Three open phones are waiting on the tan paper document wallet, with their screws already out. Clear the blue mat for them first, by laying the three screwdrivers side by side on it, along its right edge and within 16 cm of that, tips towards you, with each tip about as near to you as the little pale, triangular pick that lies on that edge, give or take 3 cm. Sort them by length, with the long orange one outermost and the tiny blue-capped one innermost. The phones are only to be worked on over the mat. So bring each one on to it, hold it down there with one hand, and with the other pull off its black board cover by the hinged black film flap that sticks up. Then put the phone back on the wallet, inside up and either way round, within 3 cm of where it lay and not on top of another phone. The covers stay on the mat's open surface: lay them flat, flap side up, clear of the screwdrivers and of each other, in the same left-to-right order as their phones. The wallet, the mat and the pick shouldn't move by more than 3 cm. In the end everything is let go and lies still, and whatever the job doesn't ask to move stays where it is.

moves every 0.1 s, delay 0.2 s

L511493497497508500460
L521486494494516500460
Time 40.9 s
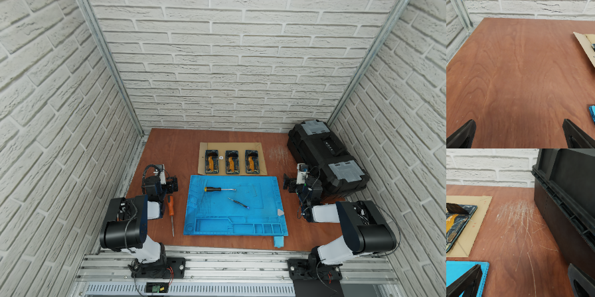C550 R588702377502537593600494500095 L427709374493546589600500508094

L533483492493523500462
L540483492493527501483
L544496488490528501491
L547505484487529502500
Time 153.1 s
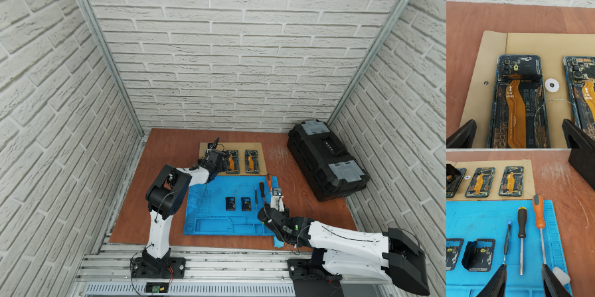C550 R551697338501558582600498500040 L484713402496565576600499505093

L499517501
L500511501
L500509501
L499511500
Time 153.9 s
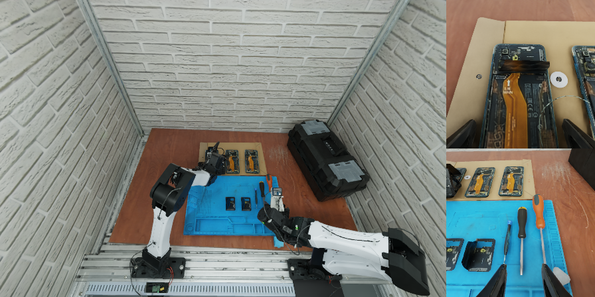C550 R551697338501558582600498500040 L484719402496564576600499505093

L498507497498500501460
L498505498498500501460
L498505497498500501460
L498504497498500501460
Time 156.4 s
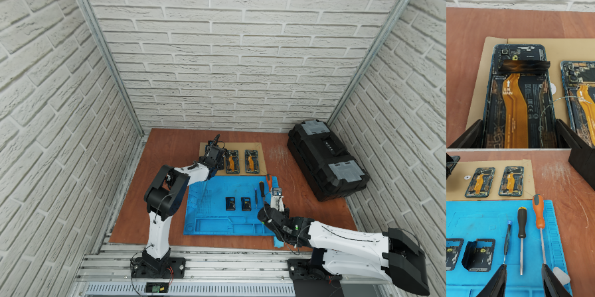C550 R551697338501558582600498500040 L484708403496565576600500505077

L498505498
L498505498
L499505498
L500505498
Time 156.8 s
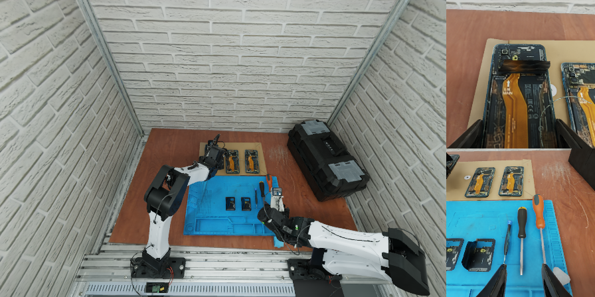C550 R551697338501558582600498500040 L484708403495565576600500506077

L499504499
L499504499
L499503499
L500503499
L500503499
L501500495499509500490
L502498490499517500490
L504494486499525500490
L506482488502529498490
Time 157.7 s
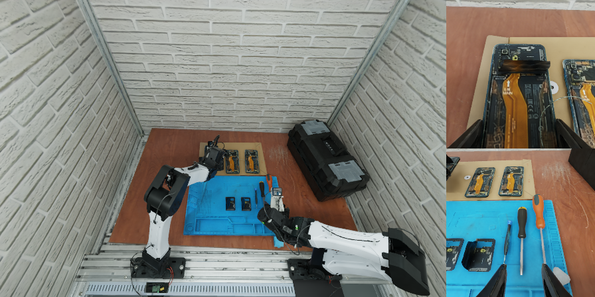C550 R551697338501558582600498500040 L483709402495565576600501505077

L512471493505531496490
L516469493506533496490
L517474490505535496490
L517479485504535497490
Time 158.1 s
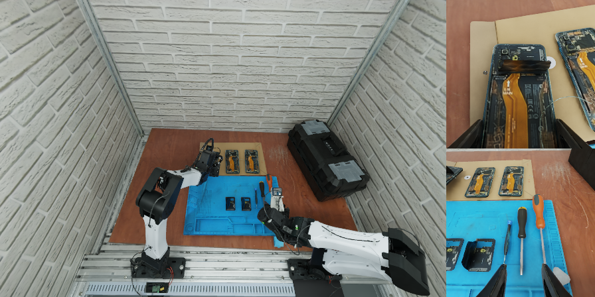C550 R551697338501558582600498500040 L481712396512570571598502482077

L516482483504535497490
L517482481504536497490
L518482480503536496490
L518483477503537496490
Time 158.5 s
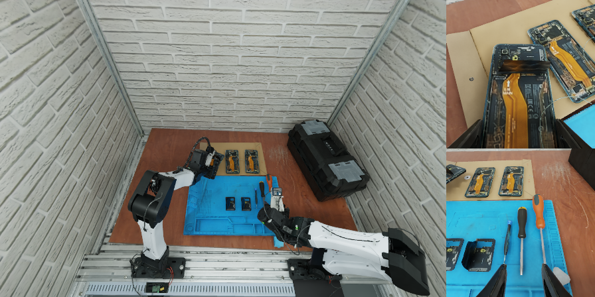C550 R551697338501558582600498500040 L482710392531569565590501456077

L517486474502537496490
L518488472502537496490
L518488471501537496490
L519488471501537496490
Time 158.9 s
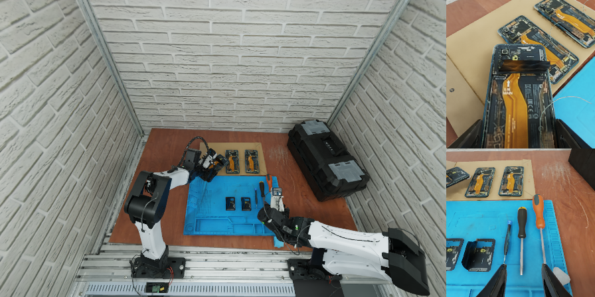C550 R551697338501558582600498500040 L483709388549569554574500433077

R485500505 L519488473502535495490
R471501510499500500500 L518491475501532494490
R463499514 L515496476500529494490
R455494516500500504500 L514502477498526494490
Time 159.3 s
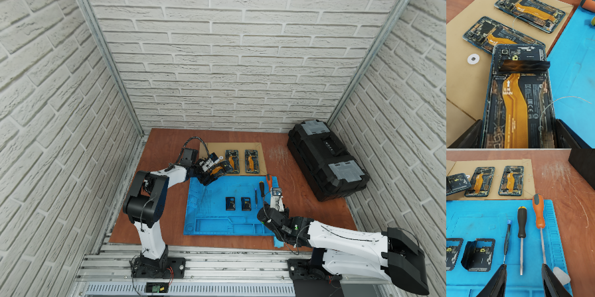C550 R550698338502558581600497500040 L486708382561569538552501415077

R454492516501501505500 L512505477497525494490
R451494516500501504500 L512506477496525494490
R462497512500500503500 L511503480496521494490
R465498511 L510505482497520493490
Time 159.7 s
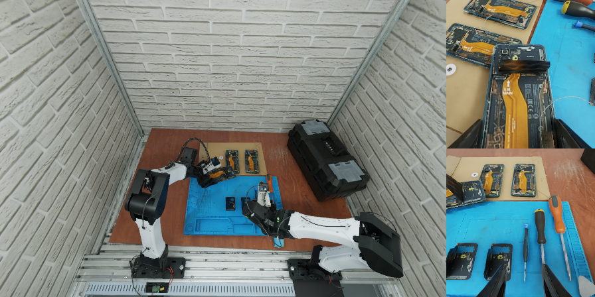C550 R537699343502560580600496500040 L488711378567569526533502406077

R464499512 L509508482496521493490
R455499514499500501500 L509512482495522493490
R463500511 L508508484495519492490
R467503512 L508507483495515492490
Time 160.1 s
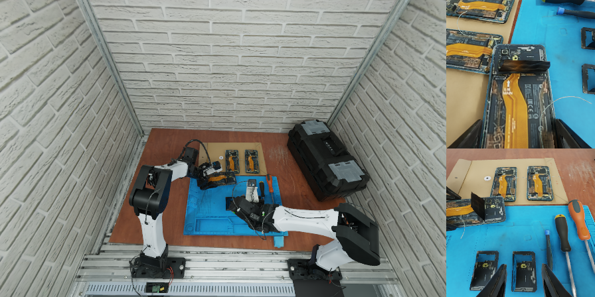C550 R526699347501561580600498500040 L488715376569570515518503402077

R469507513498500499500 L508507483494511492490
R466510516 L508511482493510492490
R470509514497500499500 L507514481492509493490
R478510513 L506512481491507495490
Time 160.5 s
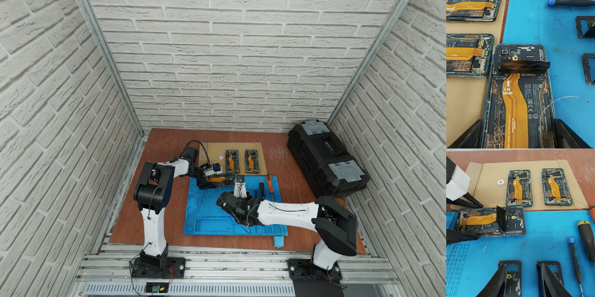C550 R514699352501561580600499500040 L489717376572569510508506400077

R484512512497500499500 L505511481491506496490
R488514512497500499500 L505510481491505497490
R491514512497500499500 L505510481491505497490
R491511511 L505510480490505497490
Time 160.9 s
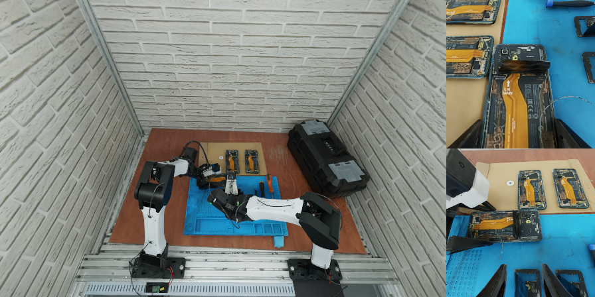C550 R507701355501561579600499499040 L489718377574567509506507400077

R490508510 L505510480490505497490
R489508509 L505509481491504498490
R490508509 L504507481491504499490
R490509510 L503505482492503499490
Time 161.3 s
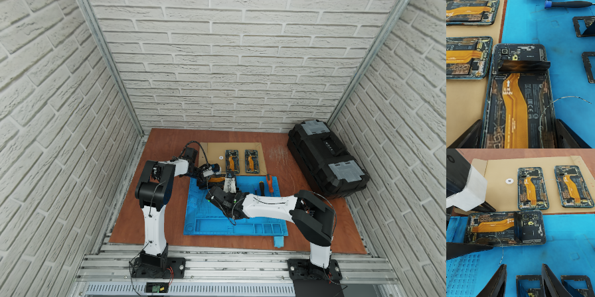C550 R506703358502562578600499498040 L489719377575566507505506400077

R492507508 L502505484492502500490
R492506506 L502505486493501500490
R494505504 L502504488494500500490
R494504504 L501504492495500500490
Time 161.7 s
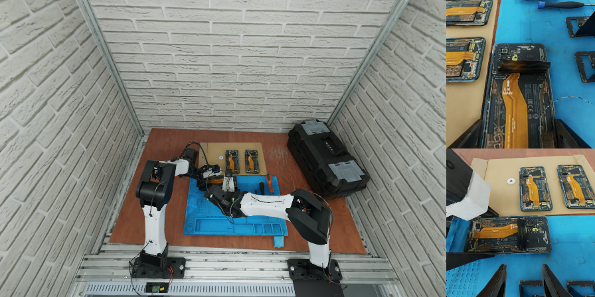C550 R505704359502562578600499498040 L490719375576565504502504400077

R494505504 L500503495497500500490
R494505503 L500503496
R496504503 L500503497
R498503501 L500503497
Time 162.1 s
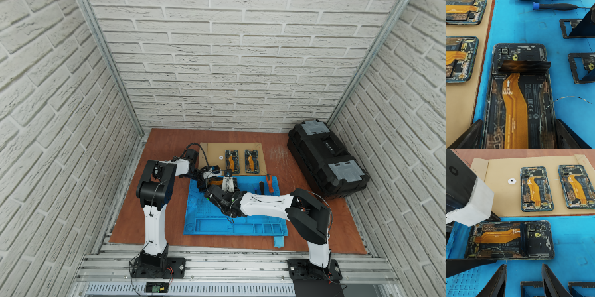C550 R504705360502562578600499499040 L490720373576565501501501400077

L500503497
L500503497
L500503497
L500503497
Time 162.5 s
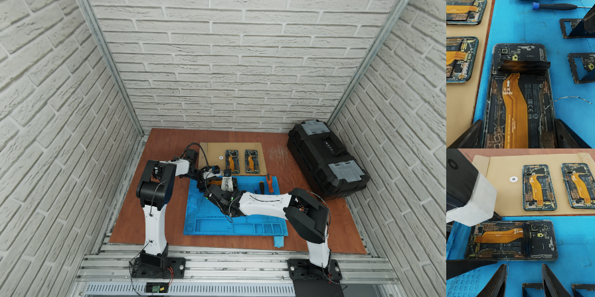C550 R503706360501563578600498500040 L490720373576565501501501400077

L500502497
L500502497
L500503497
L500503497
R501504506 L500503497
R502509513 L500504497
R502513518499501500500 L500504497
R502515520 L500504497
R501513520 L500504497
R500512519500500501500 L500504497
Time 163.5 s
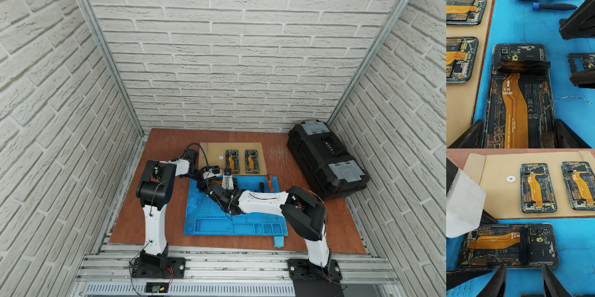C550 R504708363503563577600498498040 L490720373576565501501501400077

R503511517 L500504497
R505510515 L500504497
R504506509 L500504497
R502505503 L500504497
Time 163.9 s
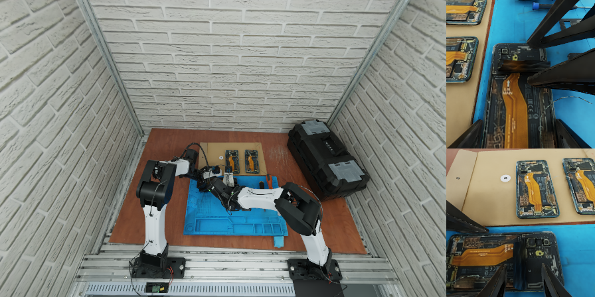C550 R506713370504564577600497497040 L490720373576565501501501400077

R502506498 L500504497
R502507496 L500504497
R503507496 L500504497
R504507496 L500504497
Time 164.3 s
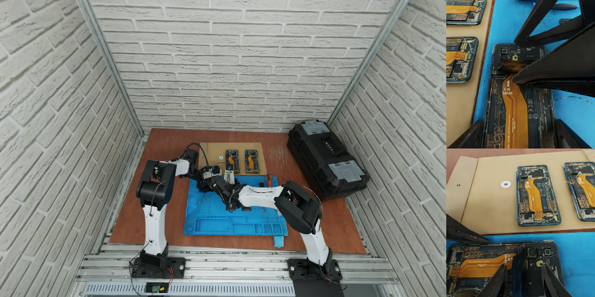C550 R506713373503563578600500497040 L490720373576565501501501400077

R503507496499500499460 L500504497
R502504497499500499460 L500504497
R501502498500501499482 L500504497
R500502499 L499504497
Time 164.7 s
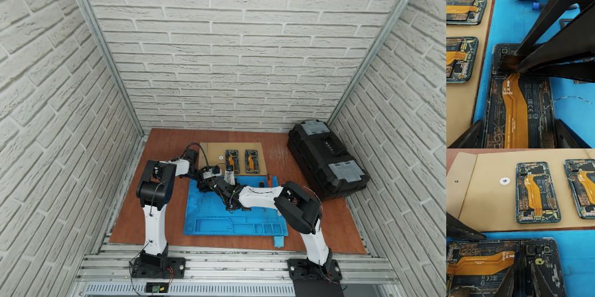C550 R506714372503563577600499498010 L490720373576565501501501400077

R501502499 L500504497
R502502500 L500504497
R502497499 L500504497
R503493499 L499504497
R503490499 L500504497
R504487500 L500504497
R504485499 L500504497
R504483499 L500504497
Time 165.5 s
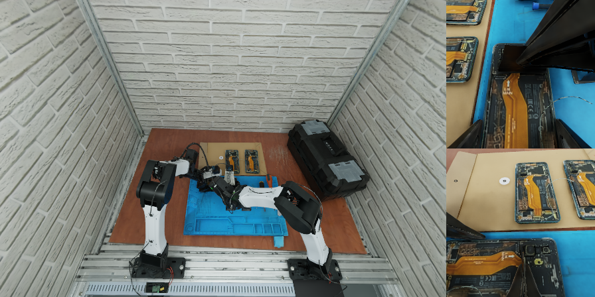C550 R506714372503563577600498498002 L490720373576565501501501400077

R502469495 L499504498
R501456491 L499504498
R495447484 L499504498
R486438481503500502500 L497503502
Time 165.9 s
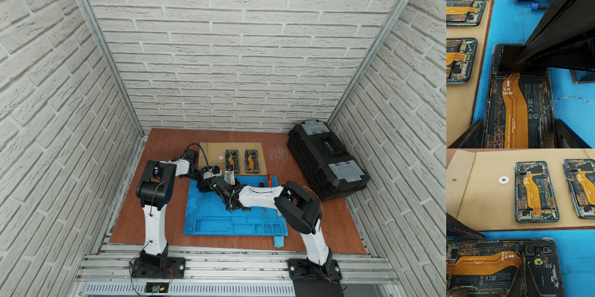C550 R507714372504565576600497497002 L490720372577564500500500400077

R478434479504499504500 L495503506501497503490
R477450467504498504500 L495503507501497503490
R488470462503500502500 L495503507501497503490
R496484459 L495503506501497503490
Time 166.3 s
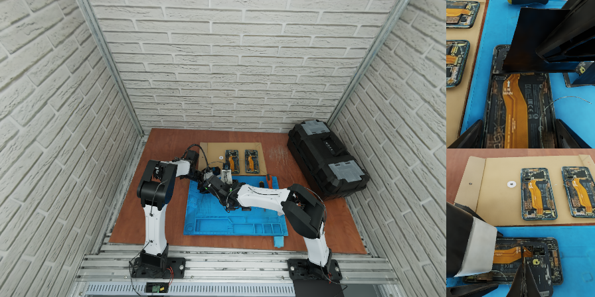C550 R502703366503566575600497499002 L491720371577563498499498400077

R500489462503501501500 L495494507501497503490
R504490467503501501500 L495486507501497503490
R506488474504501502500 L496481507501498502490
R503489476502501503500 L496477508502498502490
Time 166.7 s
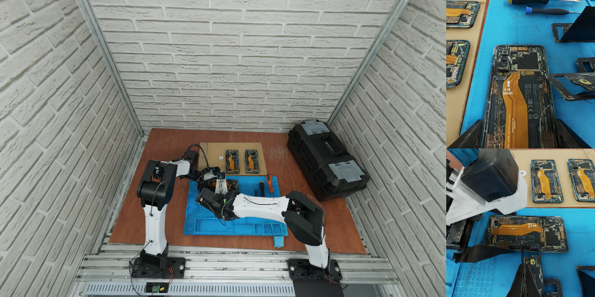C550 R498703353502566575600496500002 L491720371577563498499498400077

R503485485503501503500 L495478508503499502490
R503481495504502503500 L496474509505499502490
R504479500504501503500 L496471510506500501490
R503478501504501503500 L496468510507500501490
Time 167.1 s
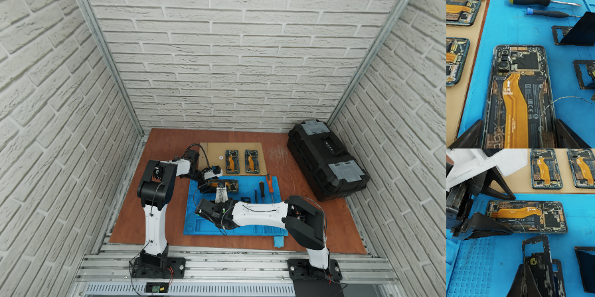C550 R498706346502567575600496501002 L491719370577564496501493400077

R503478501504501502500 L496466511508500501490
R502478501504501503500 L496465512509500500490
R501481501504500502500 L497463513509500499490
R500487500503500501500 L498461514510501498490
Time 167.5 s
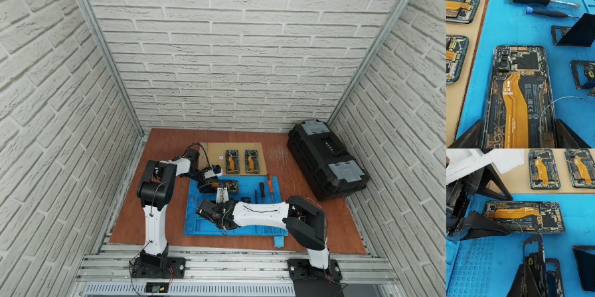C550 R499705346502566575600497500002 L491718370575566495502490400077

R500496500 L499462515511501498490
L500463515511501497490
R500502500 L500464516512501497490
R499502500 L501464516513501496490
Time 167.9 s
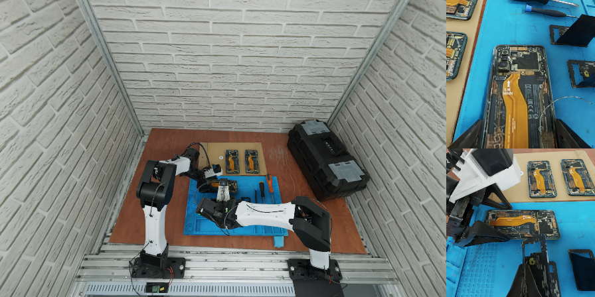C550 R499700346501563577600499499002 L490717369574567494503488401077

R499502500 L501464516513501496490
R499502500 L501465516513501496490
R499502500 L502466517513501495490
R499502500 L504470516512502494490
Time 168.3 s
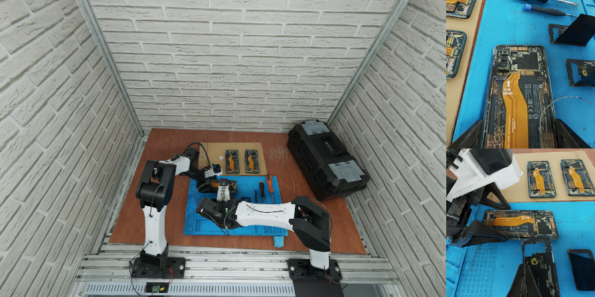C550 R499700346501563577600499499002 L490716369573568494503487401077

R499502500 L504480512509502495490
R499502500 L503490507505501496490
R499502500 L502498502501501497490
R499502500 L502499501501501497490
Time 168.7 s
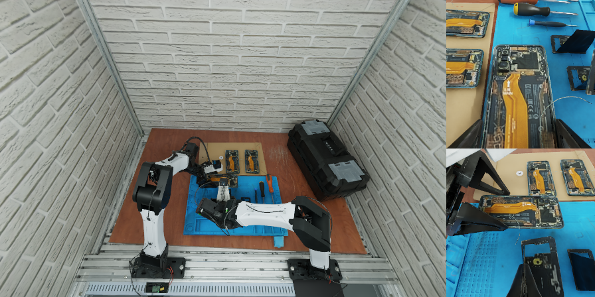C550 R499700346502563577600499499002 L490709372574568499502497400077

R499502500
R499502500
R499502500
L500502499
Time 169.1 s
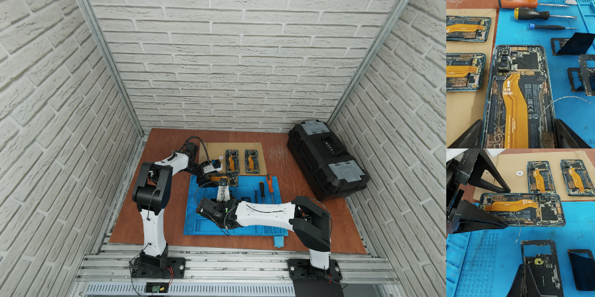C550 R499700346502563577600498499002 L490708373575566500501498400077

L500503499
L499503499
L499503499
L500503499
